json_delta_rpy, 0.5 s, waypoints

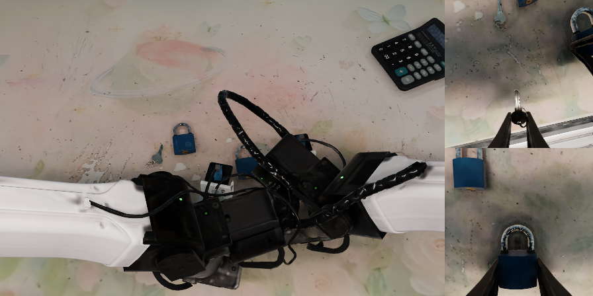R 210 -117 28, 37 7 -93, 17 -98 0, 45. L 135 15 65, 32 -10 -94, -22 -98 3, 19. Camera -117 -12 716, 56 2 -83, 2 -100 -1

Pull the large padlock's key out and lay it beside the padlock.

{"right": {"position": {"x": -3.4, "y": -4.2, "z": -11.8}, "rotation": {"roll": -1.7, "pitch": 0.3, "yaw": -0.1}, "grip": 0.00}, "left": {"position": {"x": 0.8, "y": 4.8, "z": -0.2}, "rotation": {"roll": 2.0, "pitch": -0.6, "yaw": 0.5}, "grip": 0.14}}
